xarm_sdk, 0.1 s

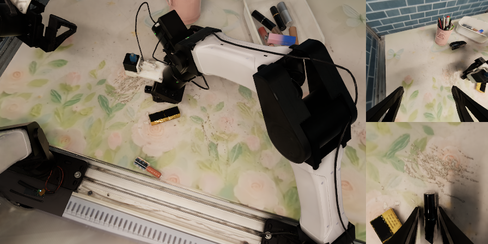R 254 110 14, -3 44 -90, 100 8 0, 37. L 268 336 187, 73 -27 -63, -34 -94 1, 92. Camera -94 -62 694, 39 12 -91, 30 -96 0
right.set_servo_cartesian([254.5, 110.2, 14.3, 179.9, -26.2, 94.6])
right.set_gripper_position(339)
left.set_servo_cartesian([268.1, 336.1, 187.0, 178.9, -50.9, -19.2])
left.set_gripper_position(842)

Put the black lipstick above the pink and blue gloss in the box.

right.set_servo_cartesian([254.2, 108.3, 9.3, 180.2, -25.4, 94.4])
right.set_gripper_position(0)
left.set_servo_cartesian([267.9, 335.9, 186.8, 178.8, -50.8, -19.1])
left.set_gripper_position(841)
